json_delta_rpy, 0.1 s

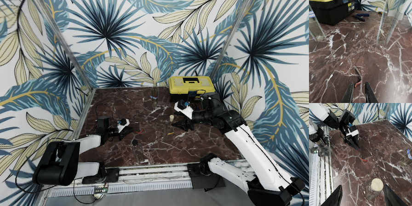R 184 -119 304, 28 81 -52, 95 -32 1, 63. L 246 135 94, 30 -87 -38, -94 -33 0, 18. Camera -118 2 813, 63 -3 -78, -5 -100 0

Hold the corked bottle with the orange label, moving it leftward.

{"right": {"position": {"x": 5.4, "y": -8.2, "z": -2.8}, "grip": 0.68}, "left": {"grip": 0.20}}
